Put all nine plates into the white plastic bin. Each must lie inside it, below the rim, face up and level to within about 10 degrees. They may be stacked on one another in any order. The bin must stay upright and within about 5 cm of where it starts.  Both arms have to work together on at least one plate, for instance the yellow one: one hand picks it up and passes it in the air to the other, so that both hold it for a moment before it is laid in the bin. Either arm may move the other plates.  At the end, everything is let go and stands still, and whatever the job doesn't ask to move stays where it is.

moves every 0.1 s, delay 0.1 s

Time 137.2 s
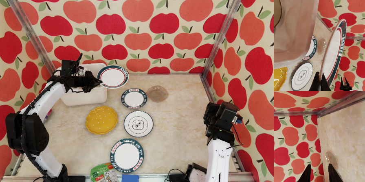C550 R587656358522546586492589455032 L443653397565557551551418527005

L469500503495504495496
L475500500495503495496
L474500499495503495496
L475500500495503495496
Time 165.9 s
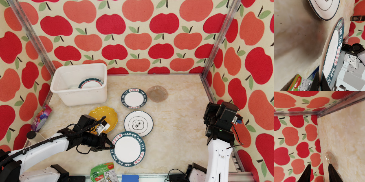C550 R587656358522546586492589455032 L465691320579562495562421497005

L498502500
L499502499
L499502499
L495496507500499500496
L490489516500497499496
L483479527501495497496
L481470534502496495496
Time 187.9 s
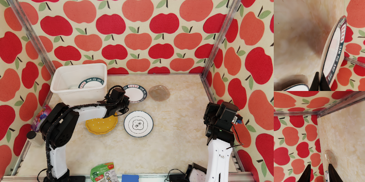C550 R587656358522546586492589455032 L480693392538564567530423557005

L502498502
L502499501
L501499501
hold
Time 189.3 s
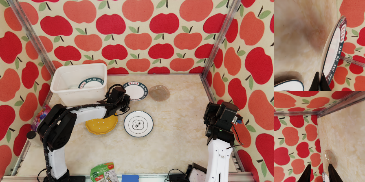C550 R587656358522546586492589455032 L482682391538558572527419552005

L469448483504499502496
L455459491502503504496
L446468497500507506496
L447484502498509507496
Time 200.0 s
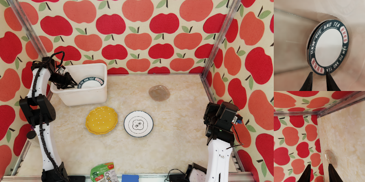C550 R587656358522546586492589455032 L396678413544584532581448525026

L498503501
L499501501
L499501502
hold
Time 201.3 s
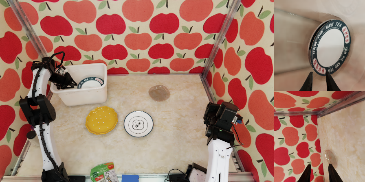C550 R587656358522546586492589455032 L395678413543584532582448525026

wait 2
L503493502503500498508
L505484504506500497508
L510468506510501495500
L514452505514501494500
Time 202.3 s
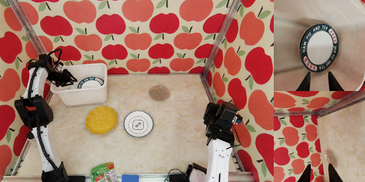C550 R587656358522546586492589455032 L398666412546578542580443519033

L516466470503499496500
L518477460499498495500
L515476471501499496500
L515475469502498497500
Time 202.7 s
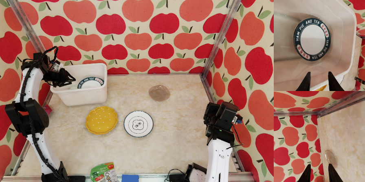C550 R587656358522546586492589455032 L401658403547577544578441520033

L515480465502498497500
L516488454498497496500
L513486467500498497500
L512491471502498497500
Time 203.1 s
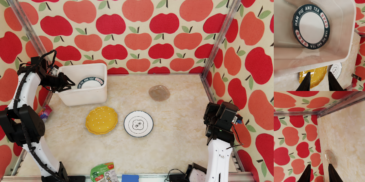C550 R587656358522546586492589455032 L404656392547577543576440524033

L511500468501497497500
L513509459498497496500
L510500471501498497500
L509501475502498497500
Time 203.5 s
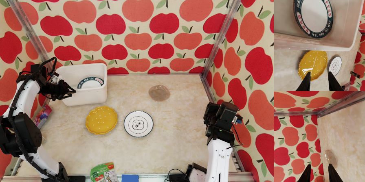C550 R587656358522546586492589455032 L406660381548578541574439528033

L509507474502497497500
L511515465499497496500
L509507474500497497500
L508506477502497497500
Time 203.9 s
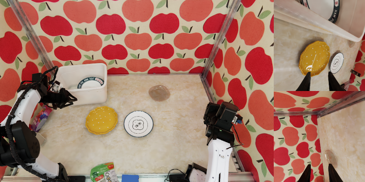C550 R587656358522546586492589455032 L409666372548578539573439532033

L507511476501497497500
L509519467499496496500
L507511477500497497500
L507512478501497497500
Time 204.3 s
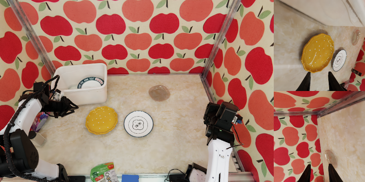C550 R587656358522546586492589455032 L411674362549579537570439537033

L507515478501497497500
L508522471499496496500
L509525472498495495500
L509523477499495496500
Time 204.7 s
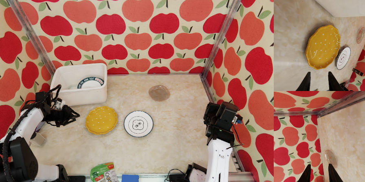C550 R587656358522546586492589455032 L412681355549579536568439541033

L509520483500496496500
L508516490500496496500
L508514496501497497500
L508512498501497497500
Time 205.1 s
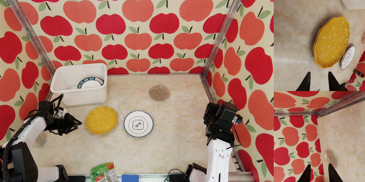C550 R587656358522546586492589455032 L414690349549580535565439546033

L507511499501498497500
L507506499
L507506500
L507506499
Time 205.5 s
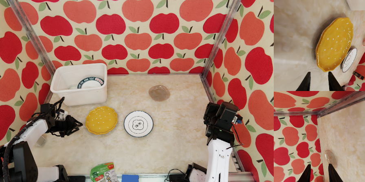C550 R587656358522546586492589455032 L414693349549579537563439547033

L508509498
L508509498
L508509498
L506507498
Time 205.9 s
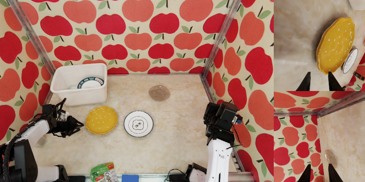C550 R587656358522546586492589455032 L415696350549579537563438547033

L505504498
L505502498
L505501497
L505501496
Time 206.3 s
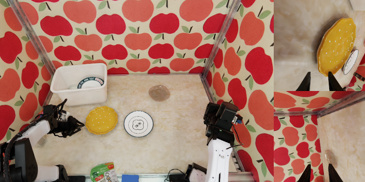C550 R587656358522546586492589455032 L415697350549578538563438547033

L505501495
L505500495
L503499497
L502497499
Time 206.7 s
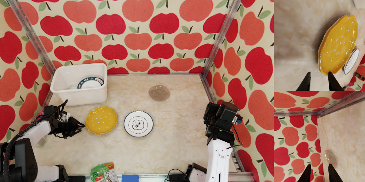C550 R587656358522546586492589455032 L416698349550579536562438548033

L501497500
L501498500
hold
hold
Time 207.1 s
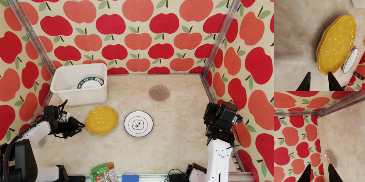C550 R587656358522546586492589455032 L416697349550578537562437547033

hold
L503503502
L506507504
L508511507
L507515509
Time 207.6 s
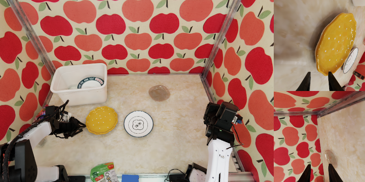C550 R587656358522546586492589455032 L418698349551577537562437546033

L504515509
L502512508
L500510507500498502492
L499510507499498502492
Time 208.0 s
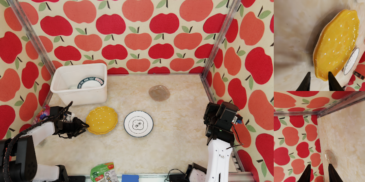C550 R587656358522546586492589455032 L421701351553577536562436546032

L500513506499498502490
L501515507499498503494
L502515507499498503492
L502515508499498503495
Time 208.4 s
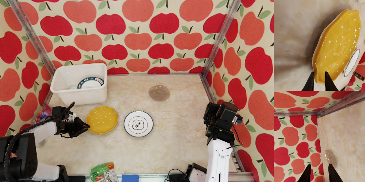C550 R587656358522546586492589455032 L423703352553577536561436546019

L502513509500498502493
L502511510501498502495
L501509509501498502495
L500507509
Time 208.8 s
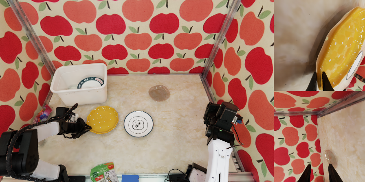C550 R587656358522546586492589455032 L424706353553577535561437548011

L498504507501499502490
L497503505501499503490
L497497505501500502491
L498491505
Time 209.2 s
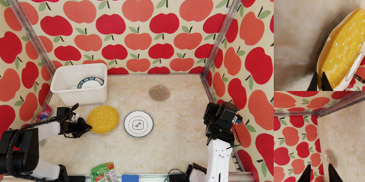C550 R587656358522546586492589455032 L425707354553577536560436548010

L498478505502500501491
L499464506
L500452508505500500492
L502443513507501498492
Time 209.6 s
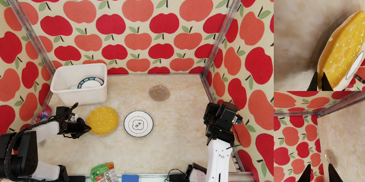C550 R587656358522546586492589455032 L424704351551580533561440552010

L503452516509501497492
L503466515508501497492
L503478512507501497492
L503481512506501497492
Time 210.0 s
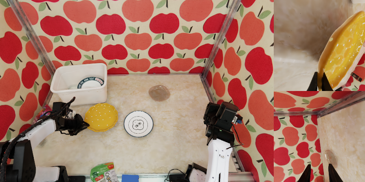C550 R587656358522546586492589455032 L424696351550580534561440551009

L503480516508501497492
L503479518509501497492
L503479518509501497492
L503482515508501497492
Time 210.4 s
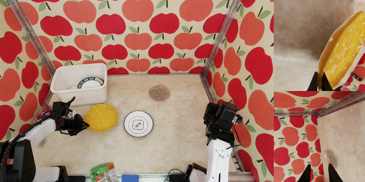C550 R587656358522546586492589455032 L424695352550580534561440551009

L503488509506501497492
L503493504504501497492
L503497502
L502499501
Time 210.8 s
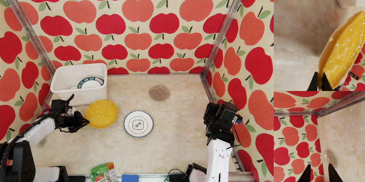C550 R587656358522546586492589455032 L425691355552577538560436547009

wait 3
L500502499
L500502499
L499502499
L499502498
L500502498
L500502498
L500502498
L500502498
L500502498
L500502498
L499496498501503499492
L498490497502505498492
L496481495505510497492
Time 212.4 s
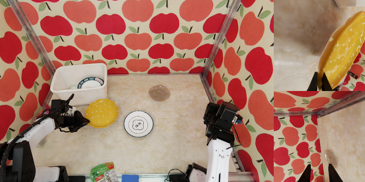C550 R587656358522546586492589455032 L425691355553575538560434546009

L495473494507513496492
L494459498510517493492
L495450500512520490492
L493443509512519488492
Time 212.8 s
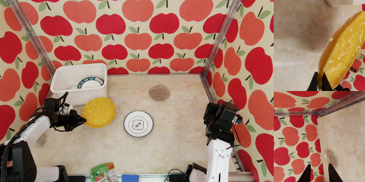C550 R587656358522546586492589455032 L420681355560570539562429533009

L494444515510517486492
L493449524506512486492
L493454530503507486492
L494463532500503488492
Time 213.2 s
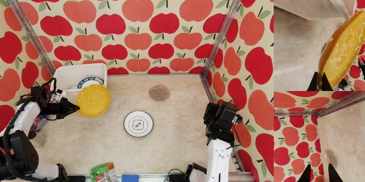C550 R587656358522546586492589455032 L415667365567561541560422518009

L495472531497500490492
L495478529496498491492
L494483530494496491492
L492485533493495492492
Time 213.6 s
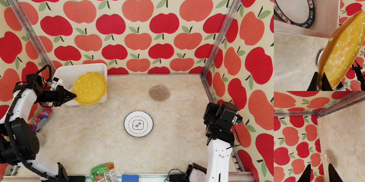C550 R587656358522546586492589455032 L411658377569557544558420514009

L492487535493494493492
L491490537493494494492
L490493537492493496492
L490496534492493497492
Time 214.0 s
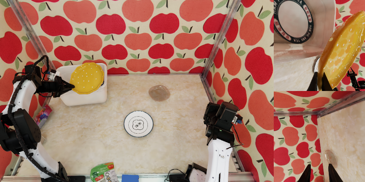C550 R587656358522546586492589455032 L406653392568556548554418519009

L489502533491494500492
L489507530490494502492
L490510526490495503492
L492514519489496504492
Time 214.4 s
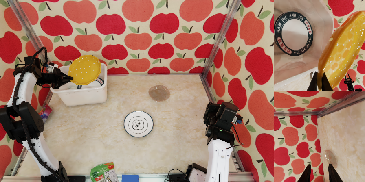C550 R587656358522546586492589455032 L402651402565557550553419523009

L494516513489497504492
L495516510490498504492
L496516507491499504492
L497514504492499503492
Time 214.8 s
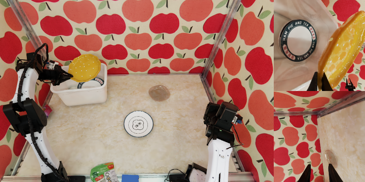C550 R587656358522546586492589455032 L399653408562561549555422528009

L497514503493500504492
L498514502494501504492
L498514503494501504492
L498515503494501504492
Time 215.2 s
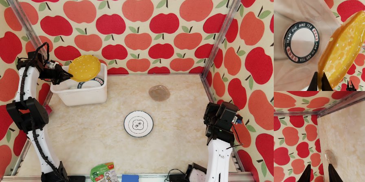C550 R587656358522546586492589455032 L398655410560564547557424531009

L498514502494501504492
L499512499495501503492
L500511497495501503492
L501509496496501502492
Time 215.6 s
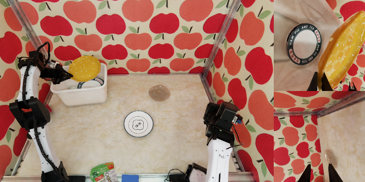C550 R587656358522546586492589455032 L397656412559566546559426532009

L501508497496501502492
L501508498497501502492
L501508498497501502492
L501507498497501501492
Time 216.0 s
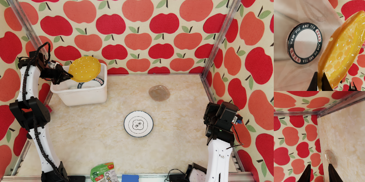C550 R587656358522546586492589455032 L397657411558568545559427533009

L501506499
L500503499
hold
hold
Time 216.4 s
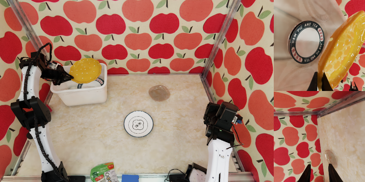C550 R587656358522546586492589455032 L398659411558569543560428535009

hold
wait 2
L499504502502502502492
L498510503503505504492
L497521505504508506492
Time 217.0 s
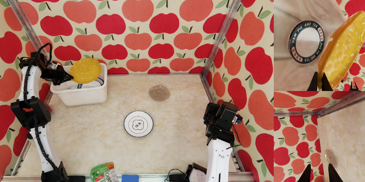C550 R587656358522546586492589455032 L398659411558569543561428534009

L496533508504511509492
L495543509502511509492
L496546508500510509492
L497539507500509508492
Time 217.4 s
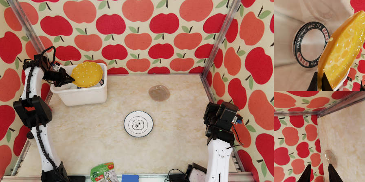C550 R587656358522546586492589455032 L397667413557572539568432526009

L498530504499506506492
L499523503499504504492
L499518502498502503492
L499516501498501502492
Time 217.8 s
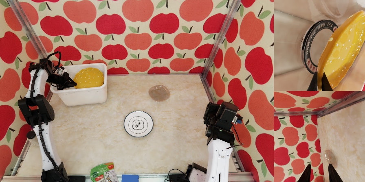C550 R587656358522546586492589455032 L396677414555576534574436522009

L500514501497501502492
L500514500497500501492
L501514499496500501492
L501514497495499500492
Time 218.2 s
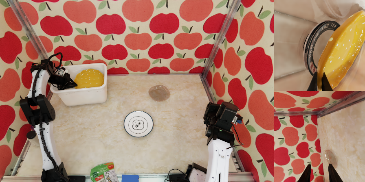C550 R587656358522546586492589455032 L396680415554577533575438522009

L501516497494499500492
L501517497494499500492
L501514497495499500492
L501509496496498500492
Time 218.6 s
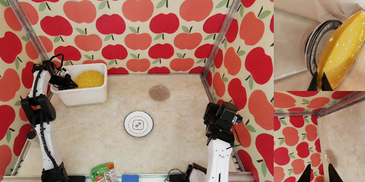C550 R587656358522546586492589455032 L396683415554578532575439523009

L501506496497499499492
L501505496496498499492
L501504495496498499492
L501504495496498499492
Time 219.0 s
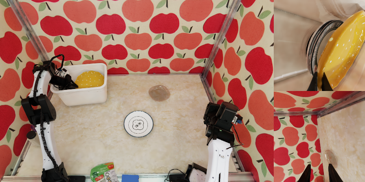C550 R587656358522546586492589455032 L396683415554578532576439523009

L501504495497499499492
L501503496
L501500497
L500497499
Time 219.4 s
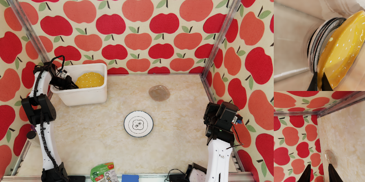C550 R587656358522546586492589455032 L396686414554579529575439526009

L500496500
L500495500
L500495500
L500495500
L500495500
L500496500
L500496500
L500496500
L500496500
L500496500
L500497500
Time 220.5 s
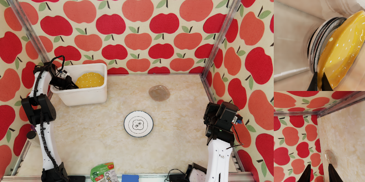C550 R587656358522546586492589455032 L396685414554579530575439526009

hold
hold
hold
hold
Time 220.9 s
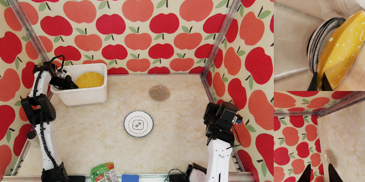C550 R587656358522546586492589455032 L396685414554579530575439526009

L500505500498499500492
L500509500497499500492
L500508500497499500492
L500508500497499500492
L500508500497499500514
L500508500497499500509
L500509500497499501506
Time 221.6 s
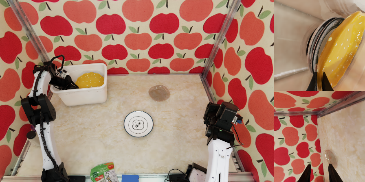C550 R587656358522546586492589455032 L397684414554578530574438526015

L499510500497499502500
L499509500497500502500
L499509500
L499510499
